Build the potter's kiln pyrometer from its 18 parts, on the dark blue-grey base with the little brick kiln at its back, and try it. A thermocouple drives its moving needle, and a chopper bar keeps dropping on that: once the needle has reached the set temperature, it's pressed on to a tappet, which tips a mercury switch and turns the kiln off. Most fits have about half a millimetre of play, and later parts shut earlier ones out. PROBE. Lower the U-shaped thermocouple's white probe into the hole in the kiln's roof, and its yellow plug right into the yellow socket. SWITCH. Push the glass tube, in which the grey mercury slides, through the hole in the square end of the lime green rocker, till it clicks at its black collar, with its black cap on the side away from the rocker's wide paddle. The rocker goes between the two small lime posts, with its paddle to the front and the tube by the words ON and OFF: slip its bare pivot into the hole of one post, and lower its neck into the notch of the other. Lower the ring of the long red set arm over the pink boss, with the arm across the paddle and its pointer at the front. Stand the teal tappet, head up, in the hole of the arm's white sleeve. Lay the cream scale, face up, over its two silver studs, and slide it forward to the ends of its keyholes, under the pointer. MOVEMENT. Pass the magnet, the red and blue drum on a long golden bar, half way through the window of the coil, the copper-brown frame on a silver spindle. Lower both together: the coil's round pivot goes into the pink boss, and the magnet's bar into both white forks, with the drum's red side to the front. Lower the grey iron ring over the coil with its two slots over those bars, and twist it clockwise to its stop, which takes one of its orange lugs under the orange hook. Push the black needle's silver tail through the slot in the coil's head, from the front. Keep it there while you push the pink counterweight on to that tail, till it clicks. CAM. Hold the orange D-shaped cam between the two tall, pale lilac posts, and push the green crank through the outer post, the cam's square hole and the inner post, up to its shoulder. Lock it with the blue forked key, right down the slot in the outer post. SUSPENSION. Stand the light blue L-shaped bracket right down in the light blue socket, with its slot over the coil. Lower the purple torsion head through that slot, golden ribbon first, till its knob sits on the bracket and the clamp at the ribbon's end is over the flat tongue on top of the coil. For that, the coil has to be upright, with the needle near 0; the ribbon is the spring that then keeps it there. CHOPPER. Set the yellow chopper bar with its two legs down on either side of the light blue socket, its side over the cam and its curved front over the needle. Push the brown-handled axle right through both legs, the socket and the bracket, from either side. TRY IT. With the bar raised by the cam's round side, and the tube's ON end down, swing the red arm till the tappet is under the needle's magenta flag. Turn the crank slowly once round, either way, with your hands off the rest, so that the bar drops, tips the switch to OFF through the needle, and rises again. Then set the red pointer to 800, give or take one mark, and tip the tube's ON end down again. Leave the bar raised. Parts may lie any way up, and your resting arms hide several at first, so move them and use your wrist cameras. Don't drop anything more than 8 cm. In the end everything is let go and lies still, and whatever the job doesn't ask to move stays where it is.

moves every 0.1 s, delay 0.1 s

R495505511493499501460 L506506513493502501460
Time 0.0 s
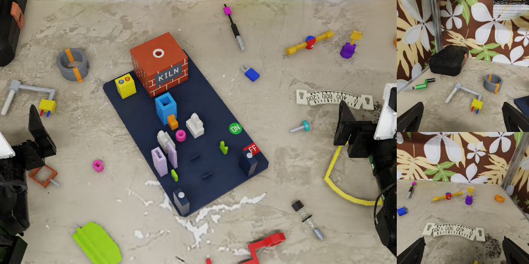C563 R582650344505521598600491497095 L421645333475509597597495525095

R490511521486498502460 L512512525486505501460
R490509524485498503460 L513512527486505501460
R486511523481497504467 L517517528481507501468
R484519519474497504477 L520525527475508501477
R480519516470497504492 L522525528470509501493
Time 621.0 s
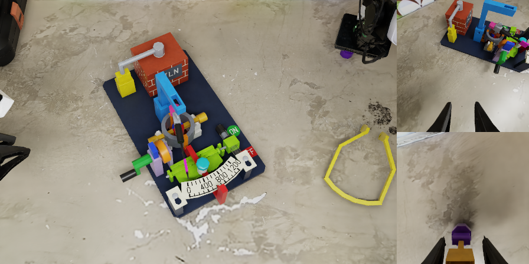C563 R591669392517586548595497470047 L437633313549568555577496436028

R499512501
R499509500
R500504500
hold
hold
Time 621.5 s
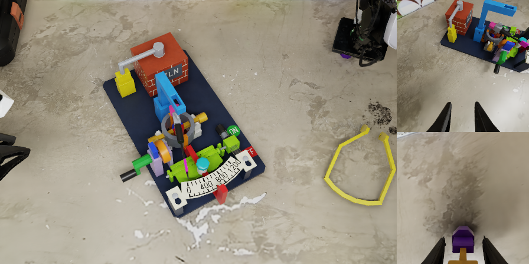C563 R590672392516587547595498470047 L437633313549568555577496436028

hold
hold
R500501499499500500460
R499502498499500500460
R499502498499500500471
R500503498499500500480
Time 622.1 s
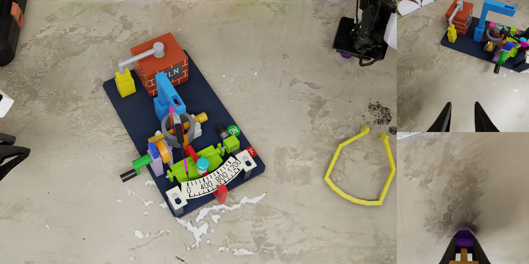C563 R590672392516587547595498470021 L437633313549568555577496436028

R500503498499500500480
R499503498499500500480
R500503498
R500503498
R500503498
R500503498
R500503498
R500503498
R500503498
R500502498
R500502498
R500502498
R500502498
R500502498
R500502498
R499502498
R498490493496500500490 L500500500500500500528
R496478488494501501490 L500500500500500500528
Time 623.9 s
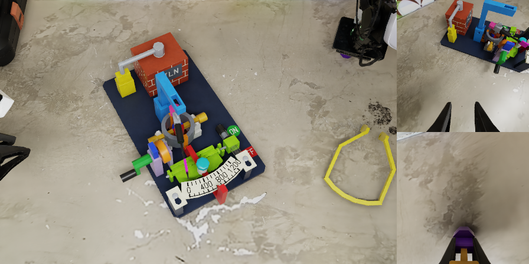C563 R590672392516587547595498470021 L437633313549568555577496436035

R497464490496501501490 L500500500500499500515
R497450496500501500490
R499437505506501500490
R499427509511501499490
R500421510513501499490
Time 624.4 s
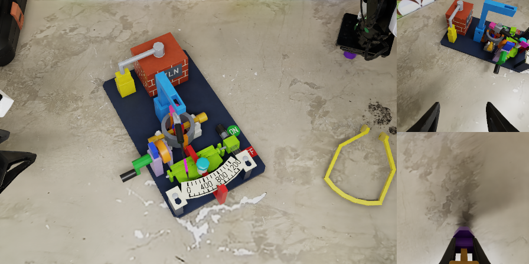C563 R590667389516590541595496470021 L437633313549568555577496436056

R500416509515501498490
R500426509514501498490
R500439506512501498490
R501437505512501498490
R501431505514501498490 L500501500499499499500
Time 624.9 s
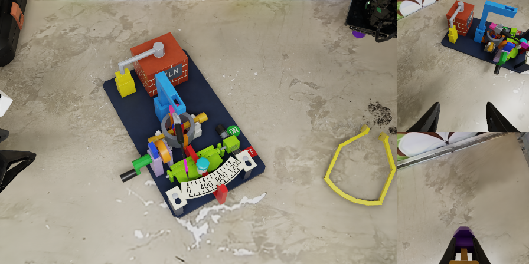C563 R590654391517587547595498470021 L436633313549567555577496437056

R501417507517501498490 L501501499
R501424506516501499490
R501434505514501499490
R495436502514501499490 L502502500496499496500
R489432501515501500490 L504503500492497493500
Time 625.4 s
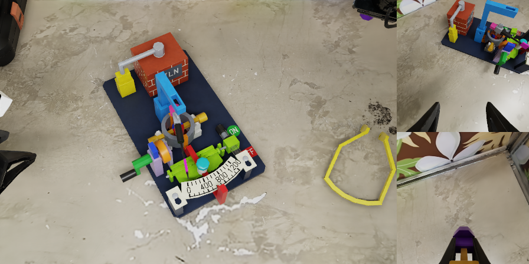C563 R590643393517583554595500470021 L436633313549568555578495437056

R485420502518501500490 L506504500489496489500
R485423503518501500490 L506502499491497491500
R489430502517501500490 L506498499495499493500
R483436500516500501490 L507496499494498491500
R475436501517500502490 L509497499492497489500
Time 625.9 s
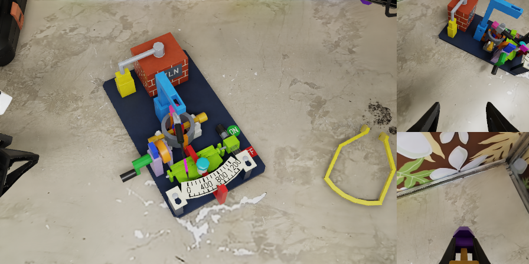C563 R587633394516579560596503471021 L437636313551569552580484443056

R464432502520499503490 L510498500489496486500
R469436502519499502490 L508496500492498489500
R469436500519499503490 L509495500492498488500
R469440498518500504490 L509494500491497488500
R464443497518499505490 L510495500490496486500
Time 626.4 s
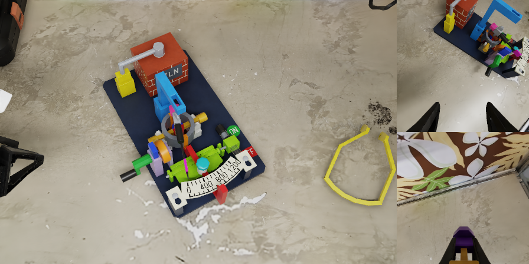C563 R575624394512573567597507475021 L439638312555569547581469450056

R470449497516499504490 L508494501492497489500
R467449496516499505490 L508494500491497489500
R466447495517499506490 L508494500490497488500
R461447493517499506490 L509494501489496487500
R468448494516499506490 L508494500491497489500
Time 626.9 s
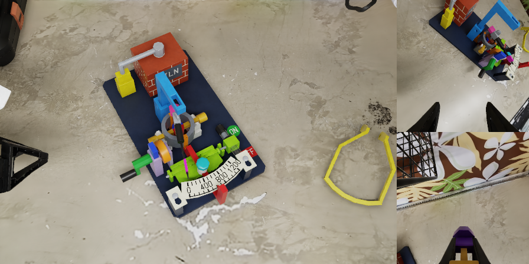C563 R562621393506569572597512480021 L440639312560568542579455459056

R467448493516499507490 L508493500491496488500
R467450491516499507490 L508493500490496488500
R462451488516499508490 L509494501489495487500
R468451490515499507490 L508494501491497489500
R467450489516498508490 L508493501491497489500
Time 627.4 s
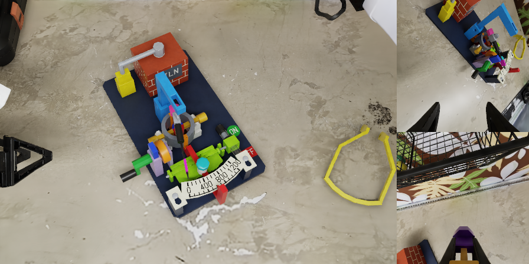C563 R547618390499565576597518486021 L442640312565566538576442471056

R468451488516499509490 L508493501489496488500
R464452485516498510490 L508493501488495487500
R470451488515499509490 L507493500490496489500
R468451486515498510490 L507493500490496489500
R469452485515499511490 L508493500489496488500
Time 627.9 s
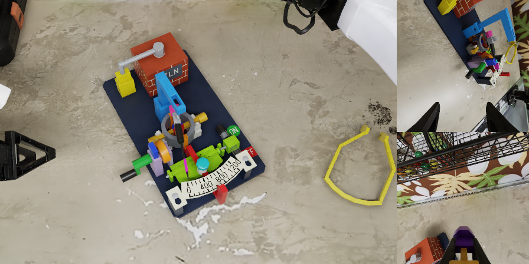C563 R533616385491560579597523493022 L443641312569563535571432483056

R464453481514498511490 L508493501488496487500
R471453484514499510490 L507493501490497489500
R471453483514498511490 L507492501490496489500
R472454481513499512490 L507492501489496488500
R467454478513498513490 L508493501487495487500
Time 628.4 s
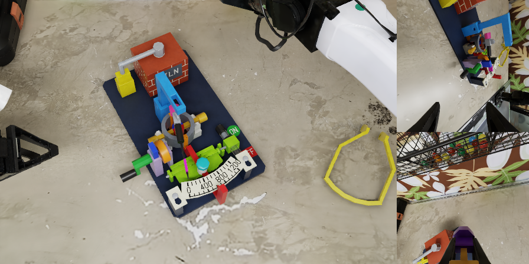C563 R521616380484557580596529499022 L445641312573561532566425494056

R472453482513498512490 L507493501489496489500
R472455480513498513490 L507493501489496489500
R473455479512499513490 L507492501488496489500
R469456474512498514490 L507493502486495488500
R474455479512498513490 L506493501489496489500
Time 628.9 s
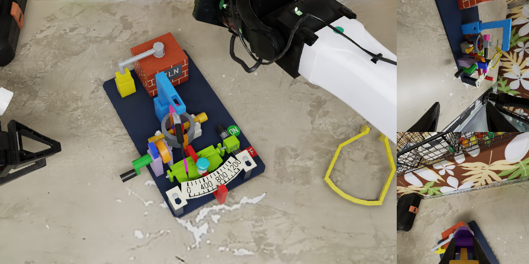C563 R508616372475553581593535506022 L446641312577557529557419509056

R475456477512498514490 L506492501488496489500
R476456477511498515490 L506492501487495488500
R471457472511498516490 L507493501485495487500
R476455477511498514490 L506493500488496489500
R476456475511498515490 L506492501488496489500
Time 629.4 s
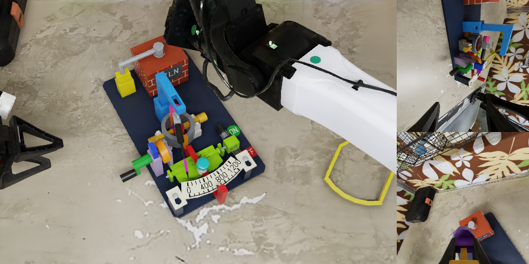C563 R496617362466549580590542513022 L448642313580554526548416524056

R478457474510498516490 L506491502487495489500
R475459470510497517490 L506492503485494488500
R479457475510498516490 L506492501488496490500
R479458474509498517490 L506492501487496489500
R481459473509498517490 L506492502486495489500
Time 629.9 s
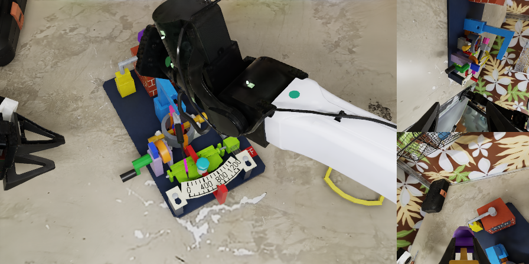C563 R486618352458546578586547519022 L449642313583551524540416537056

R477461467509497518490 L506493503484494488500
R481459474508497517490 L505493502487495489500
R482460474508497518490 L505492502487495489500
R483462473508498519490 L505492502486495489500
R480466466507497519490 L506492503484495488500
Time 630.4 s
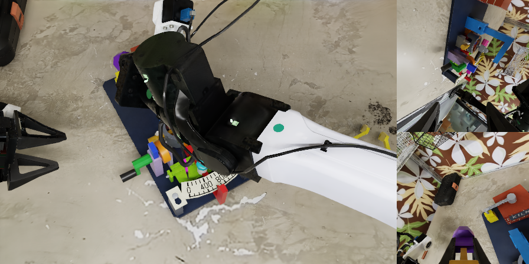C563 R478620341449541576580554525022 L450642314586546523530419551056

R482463472507497517490 L505492502487496489500
R484466475507497518490 L505492502486496489500
R488470476506498518490 L505492502485495489500
R486478471506497518490 L506493503483494488500
R487473475505497517490 L505493502486495489500
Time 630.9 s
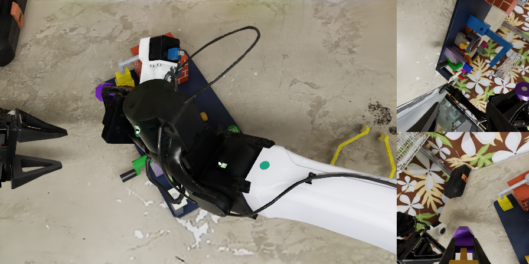C563 R471626330441537572574560529022 L450642315588542522521425563056

R489478482506498516490 L505493502486495489500
R493484491506500516490 L506494503485495489500
R494498491505500514490 L506494504483495488500
R493496492504500512490 L506494503486496490500
R493501495504500511490 L506494505485496489500
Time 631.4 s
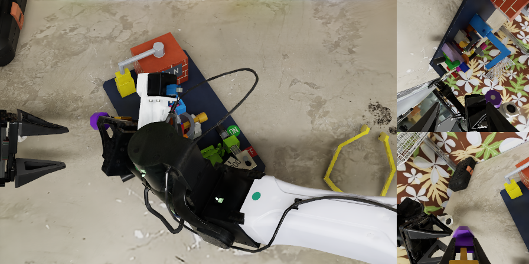C563 R469634323436533570569564533022 L451642316590538521510434574056

R496502497504501510490 L507493505485496489500
R498504498504501510490 L507493506484495489500
R497502498504501509490 L506493506486496490500
R497496499504501509490 L508494505489497491500
R497490500504501508490 L509496504491498492500
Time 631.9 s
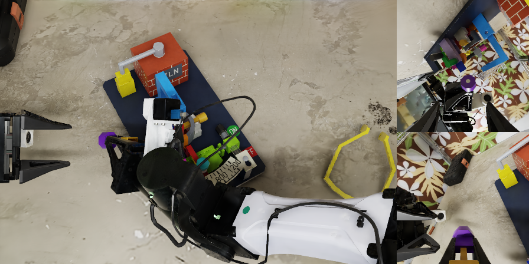C563 R470646321436533570569565533022 L453642317592535521502445583056

R497487500504501508490 L510496503493499494500
R496487501504501507490 L509497502494499494500
R497489501503501506490 L508498501494499495500
R497490501503501505490 L508498499494499495500
R498490501503501505490 L508498498494499495500
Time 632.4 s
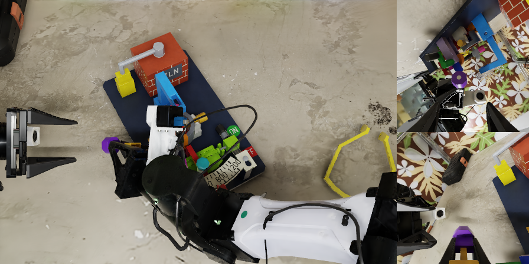C563 R470649321436532570568565533022 L455642319592534520500447585056

R497490501503501505490 L509497498495499495500
R497489501503501505490 L507496498496500495500
R496486502503501505490 L506494498497500495500
R496483502503501505490 L504493498497500495500
R496482502503501505490 L504493497497500495500
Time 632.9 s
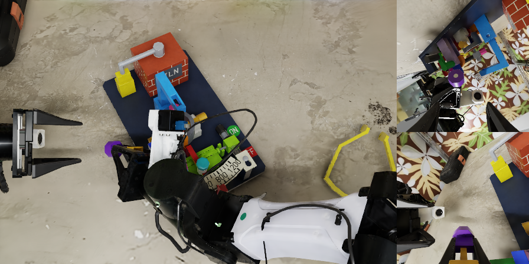C563 R471652320436533570569565533022 L456644319592533520499450587056

R496482502503501505490 L504493497497500495500
R496482502503501505490 L504493497497500496500
R496482502503501505490 L503494497498500496500
R496484502503500505490 L502496497498500497500
R496485501502500504490 L501497497
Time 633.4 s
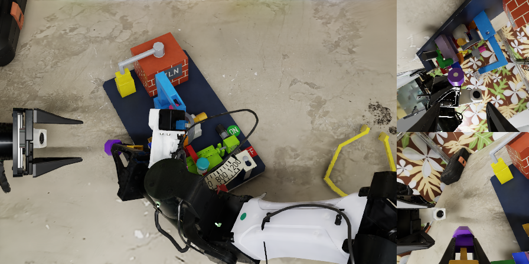C563 R471651321436532570568565533022 L457643319593531520498451587056

R496487500502500503490 L501499498
R497490500
R498492500
R499494500
R500495500
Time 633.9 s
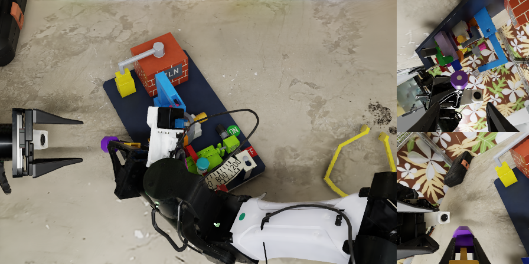C563 R470649321436529571567566534022 L457642319593530520497452588056

R500496500
R500497500
R500497500
hold
hold
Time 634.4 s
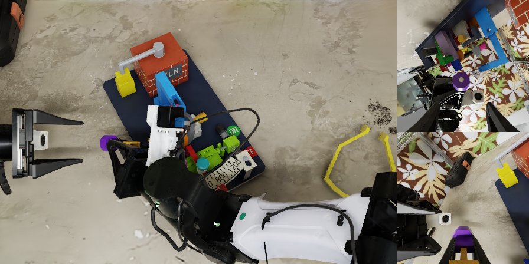C563 R470647321435528571566567534022 L457642318594530520497452588056

hold
R500502500
R500502500
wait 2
R500502500
R501502500
R501502500 L507504505499500499500
R501502500 L514508509498500497500
R501502500 L513507509498500497500
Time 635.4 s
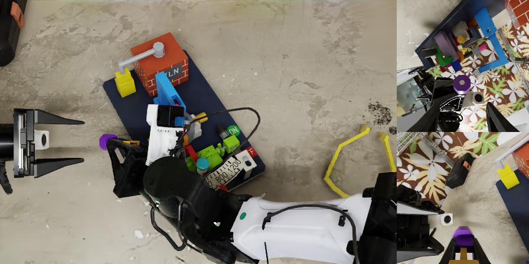C563 R470647321435527571566567534022 L458643319594530519497453588056

R501502500 L513506509499499498500
R501502500 L511504510501498499500
L513505508501498500500
L510502509
L507501509502498501500
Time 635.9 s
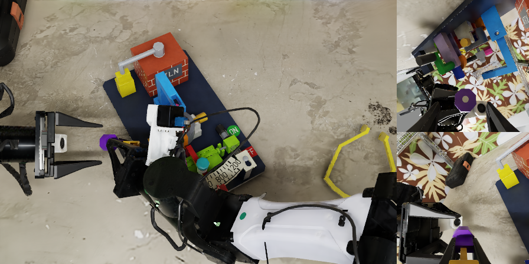C563 R470647321435528571566567534022 L464646319594529518497455589056

L505502507
L506504503
L506505502501500502500
L504504504
L501501505
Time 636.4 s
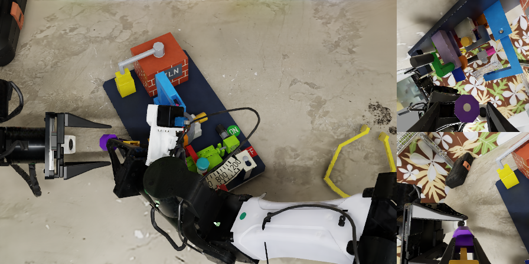C563 R470647321435528571566567534022 L468646319594528517497455589056

L500500504502499500500
L499500504
L499501504
L499500504
L499500503
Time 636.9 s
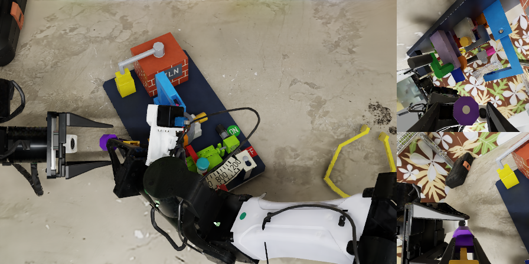C563 R470647321435528571566567534022 L468646319594528518496455589056

L499500503
L499500502
hold
hold
hold
